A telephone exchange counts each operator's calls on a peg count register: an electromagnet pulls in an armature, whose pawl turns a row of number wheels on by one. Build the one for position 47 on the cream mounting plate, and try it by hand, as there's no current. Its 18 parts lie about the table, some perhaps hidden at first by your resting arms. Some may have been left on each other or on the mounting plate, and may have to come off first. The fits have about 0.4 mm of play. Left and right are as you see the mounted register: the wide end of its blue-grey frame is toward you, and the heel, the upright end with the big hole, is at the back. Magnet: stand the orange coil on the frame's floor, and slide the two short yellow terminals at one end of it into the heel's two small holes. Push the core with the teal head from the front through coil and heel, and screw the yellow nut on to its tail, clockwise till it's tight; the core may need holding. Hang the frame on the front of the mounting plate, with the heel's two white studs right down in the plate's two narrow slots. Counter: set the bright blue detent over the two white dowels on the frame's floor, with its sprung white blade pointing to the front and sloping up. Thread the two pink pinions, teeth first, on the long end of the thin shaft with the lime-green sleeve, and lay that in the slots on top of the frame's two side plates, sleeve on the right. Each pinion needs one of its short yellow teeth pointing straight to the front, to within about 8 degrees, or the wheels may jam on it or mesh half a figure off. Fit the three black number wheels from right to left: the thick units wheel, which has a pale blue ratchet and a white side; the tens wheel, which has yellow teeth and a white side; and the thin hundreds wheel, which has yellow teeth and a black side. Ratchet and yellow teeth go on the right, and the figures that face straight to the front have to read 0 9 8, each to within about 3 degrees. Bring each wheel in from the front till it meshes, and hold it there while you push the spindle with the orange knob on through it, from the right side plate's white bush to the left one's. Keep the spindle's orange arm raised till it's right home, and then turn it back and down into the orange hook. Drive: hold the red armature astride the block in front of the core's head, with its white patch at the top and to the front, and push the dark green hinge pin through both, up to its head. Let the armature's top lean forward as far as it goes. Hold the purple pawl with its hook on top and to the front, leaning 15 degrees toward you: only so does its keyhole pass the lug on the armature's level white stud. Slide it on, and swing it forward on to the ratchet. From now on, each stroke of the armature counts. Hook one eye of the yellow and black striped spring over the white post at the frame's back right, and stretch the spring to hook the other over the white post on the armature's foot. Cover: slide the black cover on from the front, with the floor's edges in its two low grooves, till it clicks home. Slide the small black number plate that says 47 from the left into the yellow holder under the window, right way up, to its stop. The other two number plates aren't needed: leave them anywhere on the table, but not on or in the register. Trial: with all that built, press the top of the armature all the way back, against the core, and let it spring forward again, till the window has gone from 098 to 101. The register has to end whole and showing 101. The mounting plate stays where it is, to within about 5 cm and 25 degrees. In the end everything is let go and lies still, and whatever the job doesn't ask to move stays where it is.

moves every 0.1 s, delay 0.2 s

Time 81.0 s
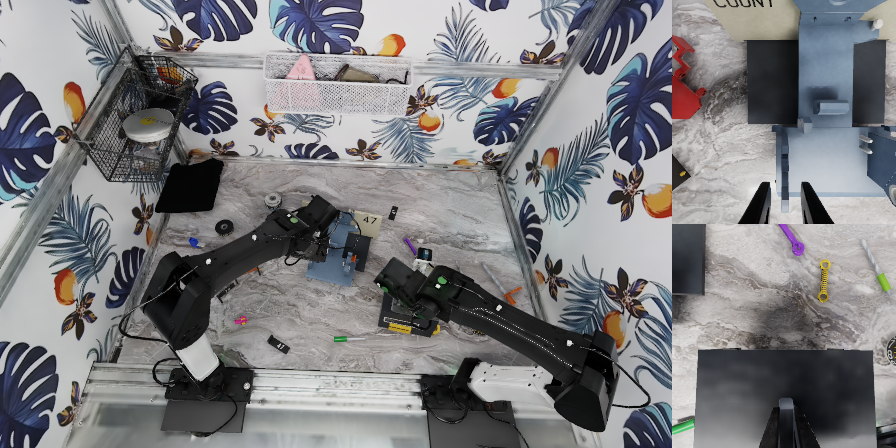C555 R555697334512591540597498477010 L490703368510592538597499477020

R524486533507492503491
R523486534508492502491
R524486535509492502491
R525485536509493502491
R526484537510494502491
